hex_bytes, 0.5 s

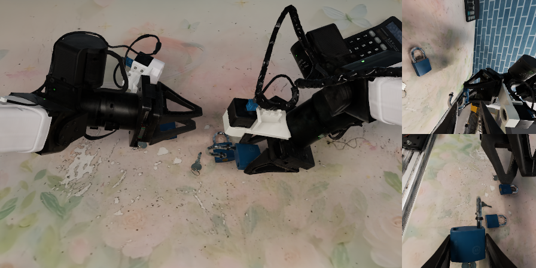R 70 599 360, -68 74 -3, -9 -4 99, 45. L -24 566 409, 94 32 9, 32 -95 4, 31. Camera 716, -1 83 56, 100 1 0

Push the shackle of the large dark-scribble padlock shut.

80B8007FB8048127F4FFF78583E9B78048157F3AA5
